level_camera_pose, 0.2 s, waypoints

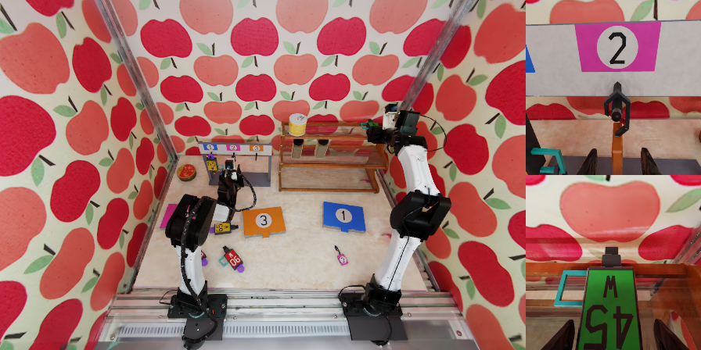R 483 584 726, 1 50 87, 100 0 -1, 67. L -131 719 646, 2 2 100, 100 0 -2, 35. Camera 889, 0 77 64, 100 0 0
R621646431501550587600500499067 L467680412502502600600500498035

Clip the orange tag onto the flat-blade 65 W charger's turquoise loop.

L467681412502503600600501498034
